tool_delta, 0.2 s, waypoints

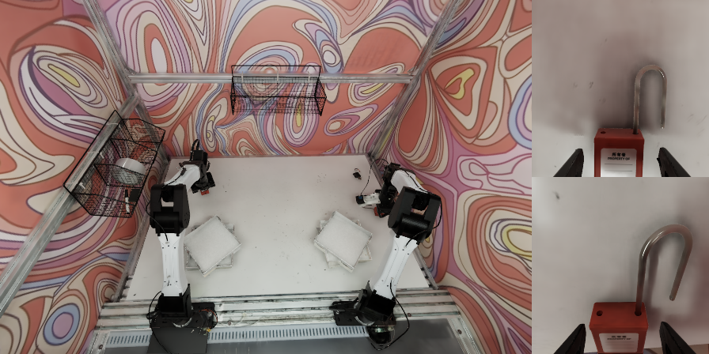R 526 848 519, 15 99 -4, 15 1 99, 60. L -295 843 642, -15 93 34, 91 -1 42, 60. Camera 871, 1 77 64, 100 -1 0

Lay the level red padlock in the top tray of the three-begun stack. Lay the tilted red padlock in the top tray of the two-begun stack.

R500498505501500500501 L492498507501498500499
